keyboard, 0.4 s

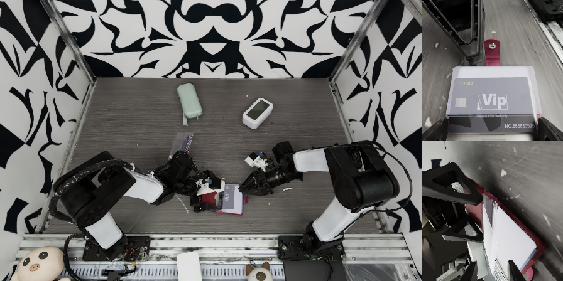R 120 792 274, -87 44 -23, 44 90 2, 28. L 31 806 258, 85 52 -7, -9 2 -100, 85. Camera 839, 1 86 51, 100 -1 0

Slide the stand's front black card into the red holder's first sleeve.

R> a5 f2 s1 l5 L> a6 f6 s1 k1 l4 x4
